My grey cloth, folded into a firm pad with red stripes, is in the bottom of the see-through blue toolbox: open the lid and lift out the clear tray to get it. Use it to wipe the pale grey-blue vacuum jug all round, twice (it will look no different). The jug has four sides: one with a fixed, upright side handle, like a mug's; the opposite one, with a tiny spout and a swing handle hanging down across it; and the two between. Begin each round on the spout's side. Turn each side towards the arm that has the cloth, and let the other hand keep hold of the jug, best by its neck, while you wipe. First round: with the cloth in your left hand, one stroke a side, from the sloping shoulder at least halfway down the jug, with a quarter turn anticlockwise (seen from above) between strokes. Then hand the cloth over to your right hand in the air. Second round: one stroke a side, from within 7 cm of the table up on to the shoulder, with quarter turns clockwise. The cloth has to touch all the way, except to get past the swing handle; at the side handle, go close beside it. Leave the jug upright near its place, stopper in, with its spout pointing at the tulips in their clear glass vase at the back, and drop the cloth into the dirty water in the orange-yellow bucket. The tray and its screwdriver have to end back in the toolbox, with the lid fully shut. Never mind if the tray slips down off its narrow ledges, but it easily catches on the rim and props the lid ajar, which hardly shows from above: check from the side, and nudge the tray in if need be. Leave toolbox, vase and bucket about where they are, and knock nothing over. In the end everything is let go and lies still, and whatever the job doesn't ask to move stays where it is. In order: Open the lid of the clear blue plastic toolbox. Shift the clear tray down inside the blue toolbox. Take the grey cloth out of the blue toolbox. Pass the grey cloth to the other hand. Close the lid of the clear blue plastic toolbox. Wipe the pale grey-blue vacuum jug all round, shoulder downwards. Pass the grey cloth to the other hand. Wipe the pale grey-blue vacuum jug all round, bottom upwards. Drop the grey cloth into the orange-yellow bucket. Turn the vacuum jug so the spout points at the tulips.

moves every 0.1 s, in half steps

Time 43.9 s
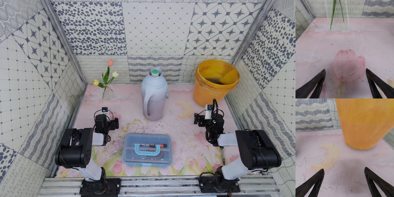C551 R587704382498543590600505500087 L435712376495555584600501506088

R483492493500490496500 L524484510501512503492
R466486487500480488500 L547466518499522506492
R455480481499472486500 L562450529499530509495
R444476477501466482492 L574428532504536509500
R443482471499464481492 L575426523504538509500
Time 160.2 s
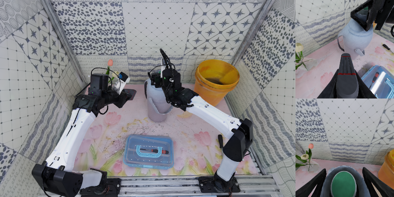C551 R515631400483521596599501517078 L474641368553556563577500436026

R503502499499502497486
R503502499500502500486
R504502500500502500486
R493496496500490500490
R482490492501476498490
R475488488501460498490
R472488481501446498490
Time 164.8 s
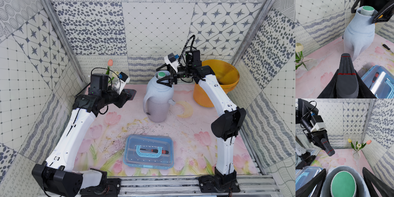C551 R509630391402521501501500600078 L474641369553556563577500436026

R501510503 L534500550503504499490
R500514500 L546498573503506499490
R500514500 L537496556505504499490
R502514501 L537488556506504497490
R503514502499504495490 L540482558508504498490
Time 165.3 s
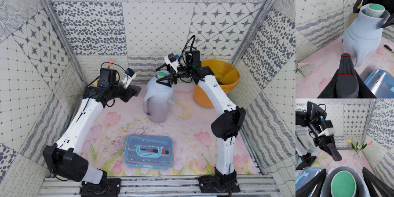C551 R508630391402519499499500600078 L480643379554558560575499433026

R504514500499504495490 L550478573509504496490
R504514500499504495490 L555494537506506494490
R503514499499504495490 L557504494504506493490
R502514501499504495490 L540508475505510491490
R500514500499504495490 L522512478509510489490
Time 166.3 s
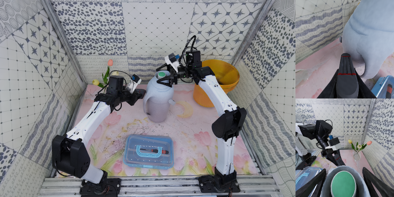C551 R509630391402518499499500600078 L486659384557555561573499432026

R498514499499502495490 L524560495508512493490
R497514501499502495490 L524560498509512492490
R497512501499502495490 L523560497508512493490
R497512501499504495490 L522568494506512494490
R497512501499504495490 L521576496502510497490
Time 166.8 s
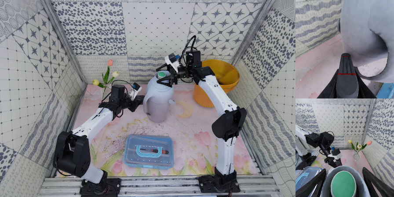C551 R509630391402518499499500600078 L486671384558554562573499432026

R497512501499504495490 L519578495501510498490
R499512502499502495490 L511572493499506502490
R499512502499502495490 L501560491499504506490
R501514503499502495490 L477530491497506505490
R501514505496504495490 L455512494496510502490
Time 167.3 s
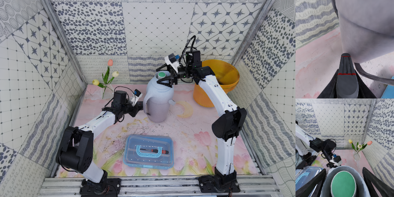C551 R509630390402519499499499600078 L485684383557557559572499431026

R501508505496504495490 L444496472491510499490
R501504505496504495490 L444482449489512498490
R501498505496504495490 L457462427490514497490
R501498505495504497490 L478460434496516495490
R500494504497502498514 L472458440497510498490
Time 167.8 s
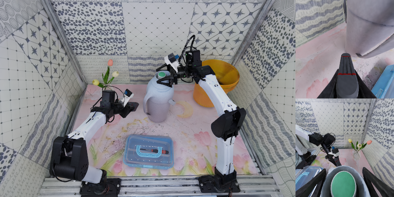C551 R509630391402521500500499600078 L474679377558559556571497430026

R500488504496502500509 L466464443496504502490
R499484506497502501508 L455456442496500507490
R501452498497498512500 L469418438501512510490
R503414495503496523500 L486390436505522512490
R526376492509496533500 L516376433504538509490
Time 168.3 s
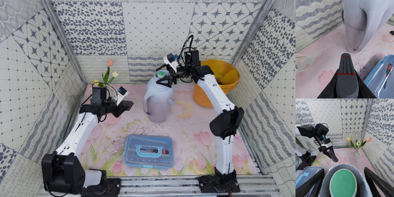C551 R509633393403522501502504600085 L468668371555562556571501429026

R549350487512496539500 L536384422500550504490
R546364480513496533500 L533434431495542501490
R565376484521508524500 L539462433489542496490
R576394493526520515500 L548480433482546492490
R568414491522520510500 L546478446484540491490
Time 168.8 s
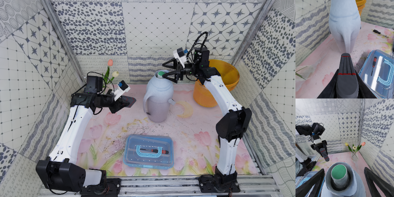C551 R518625396401511507508507599086 L473648363566561544552505415026

R551416483522530510500 L545462454494538487490
R535420472520538509500 L544456461495536485490
R520418461519548511500 L536468470496530486490
R510400462525552512500 L526482476494520490490
R503394467529556514500 L517500475492514493490
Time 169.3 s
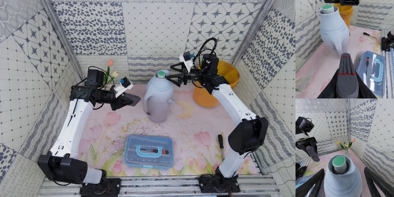C551 R524626393406514532534506594086 L477641360574558534540504408026

R503398474526558515500 L513502478492510493490
R507408483521560515500 L512500484495510493490
R510412487520562517500 L511498485497508494490
R511414488519564518500 L509500489496506495490
R515414486518566520500 L507502492497504498490
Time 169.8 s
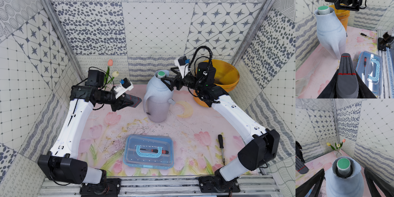C551 R520625389422516561562502579086 L479641358576557531536501407026

R519410488519566523500 L503502495
R522406490519568523500
R523408492520568525500
R523410492519568527500
R526416494517570526500
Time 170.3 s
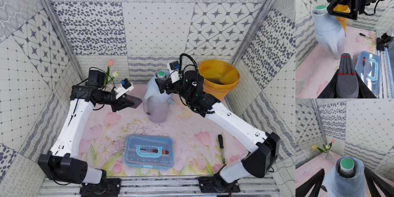C551 R516626386448518584585496553086 L479641357577557529535500406026

R527416497518570529500
R524422502515570530500
R520426509514570531500
R522428510514570531500
R524436507514570531500
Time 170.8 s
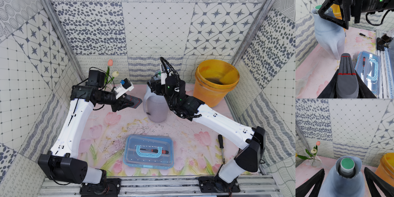C551 R514626386479516596597493523086 L479641357577557529535500406026

R527446506510564527500
R526454503509556524500
R525458501509546521500
R524456498510536522500
R517454498511530525500
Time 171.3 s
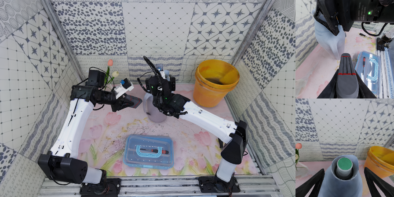C551 R514628388509517598599489493086 L479641357577557529535500406026

R511452502511528525500
R503452502512526528500
R501458503511526525500
R503462499511520525500
R507460495513514526500
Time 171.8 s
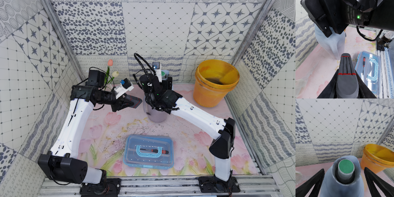C551 R513629391523518596597488479086 L479641357577557529535500406026

R511458493513508526500
R509452492514506527500
R507450492516506528500
R506448494516504528500
R505452496515504525500
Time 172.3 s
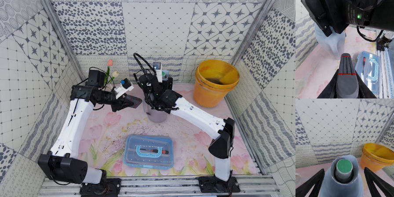C551 R514628390525517595597492476086 L479641357577557529535500406026

R504460498511502520500
R504470498508502514500
R502480497505500507500
R502492497
R502496497
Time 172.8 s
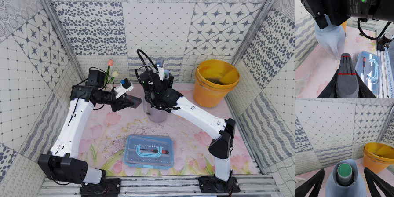C551 R514623390525515596597501474086 L479641357577557529535500406026

R504498498
R504500498
R504500498
hold
R500504500
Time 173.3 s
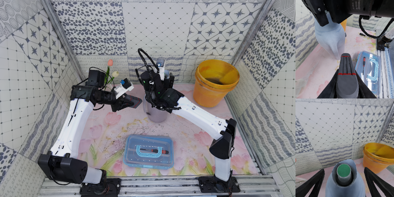C551 R515622390525514596597502474086 L479641357577557529536500407026

R499506502
R499506502
R499506502
R497504501
hold
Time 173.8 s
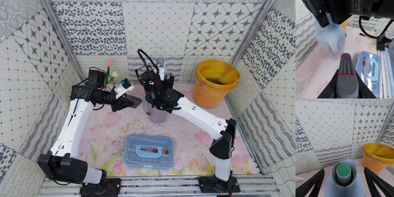C551 R515623390525515596597501474086 L479641357577557529536500407026

hold
R500524500494498503500
R501546498487498506500
R500552507486498504500
R502550517489498503500
R505538531493498500500
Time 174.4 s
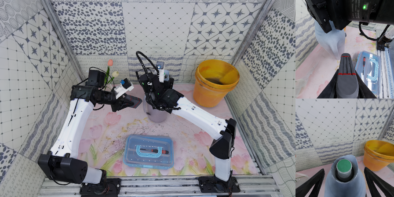C551 R514628389523519595597501476086 L479641357577557529536500407026

R507532536
R507520539
R503518534
R498518531
R495518529
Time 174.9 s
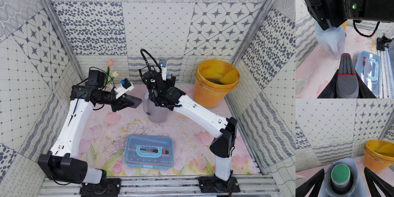C551 R517629394523521595597501476086 L479641357577557529536500407026

R495520529498502499500
R495520532
R495520532
R495518525
R493516519
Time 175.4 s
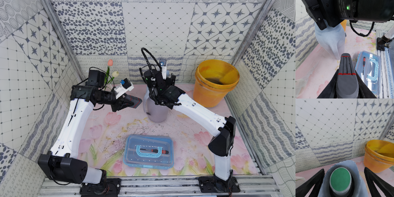C551 R518629396523521595597501476086 L479641357577557529536500407026

R494514518
R494514518
R494514518
R494514515
R495510509
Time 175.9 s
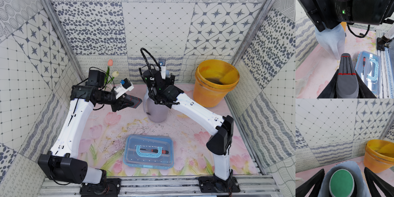C551 R517631398524521595597500475086 L479641357577557529536500407026

R496502502
R498496499
R500494500
R500494500
hold
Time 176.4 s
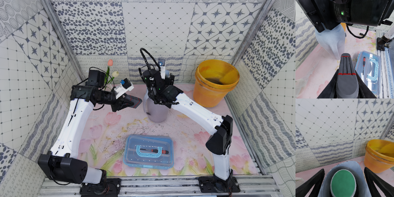C551 R517631399524521595597500475086 L479641357577557529536500407026

hold
hold
hold
R501502498500500500477
R500502500500500500477
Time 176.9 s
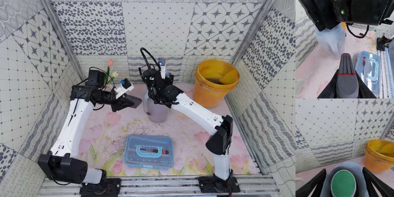C551 R517631399524521595597501475078 L479641357577557529536500407026

R501502498500500500486
R501502498500500500486
R501502498500500500486
R490492501502488501490
R480482502502476501490
R475482499503460502490
R471480497503448502490
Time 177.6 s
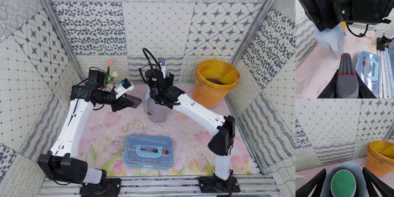C551 R516631399517520596599501483078 L479641357577557529536500407026

R471482490502440501490
R470482487502440501490
R466484483502438501490
R465486480501438498490
R466486475501436498490
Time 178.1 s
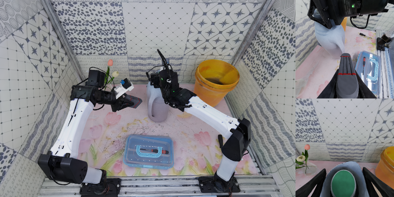C551 R515631399487521597599501513078 L479641357577557529536500407026

R467488474501436498490
R466488471501434498490
R469488470501436498490
R467488469503436499490
R467490465503436499490
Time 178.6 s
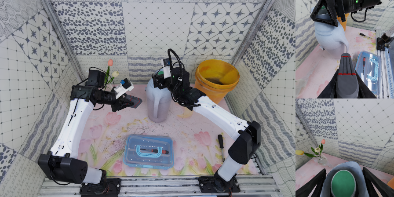C551 R513631398458522588590501543078 L479641357577557529536500407026

R468490463503434499490
R469492461501434498490
R471492458501434498490
R472492456501434498490
R473494454501436498490
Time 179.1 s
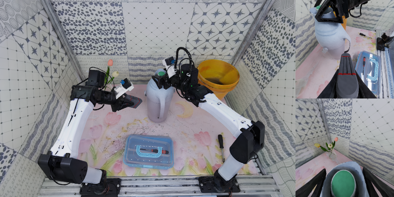C551 R511631396432521570572501570078 L479641357577557529536500407026

R476494458501436498490
R478496462501438498490
R481496468501438498490
R483496469501440498490
R483496469501442498490
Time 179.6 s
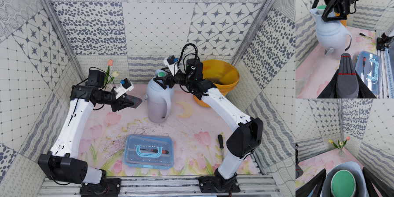C551 R510631395414522546547501588078 L479641357577557529536500407026

R485498470500444500490
R487498474502446501490
R488500477502454501490
R490502478502460501490
R491502476502472501490
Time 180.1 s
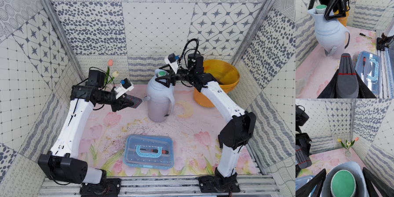C551 R510631395406521526527501596078 L479641357577557529536500407026

R493502480502480501490
R493500480503486499490
R496502484501488498490
R496502486500490500490
R495502488500490500490
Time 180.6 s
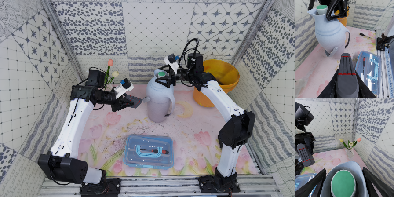C551 R509631393405521521522500598078 L479641357577557529536500407026

R496502491500494500490
R497502494
R499502495
R499502495
R499502497
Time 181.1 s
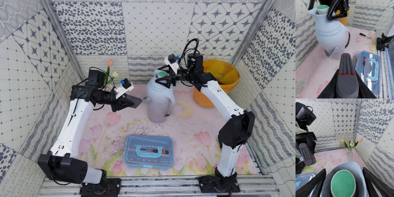C551 R509631392404521519520500598078 L479641357577557529536500407026

hold
hold
R500508500 L525498517501498498490
R500512500 L550496534501496498490
R500514500 L555496541503494499490
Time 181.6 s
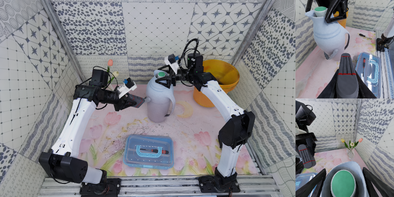C551 R509631392404521519520500598078 L484641359577557528534500406026

R500514500 L562498545503494499490
R500514500 L564496544503494499490
R500514500 L552494537
R500514500 L561494535504498498490
R500514500 L565496535504500498490
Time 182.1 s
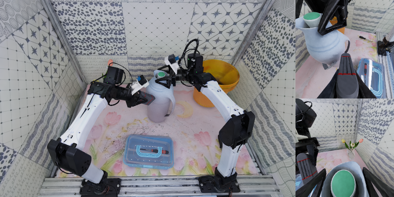C551 R509631392404519518518500598078 L496642364578557527533499406026

R502514501 L555494532
R501514503 L528498544507498500490
R501514503 L495502557510494499490
R501514503 L484508555515490497490
R499514502 L483518546518488497490
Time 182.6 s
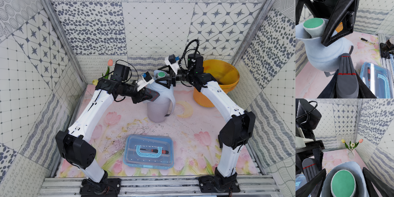C551 R509630392404519519519500598078 L501643370579555527532500405026

R497514501 L488544525518490497490
R495514497 L487570518519488499490
R496514495 L485560521513488501490
R496514495 L487568530511488504490
R496514495 L490568538514488504490
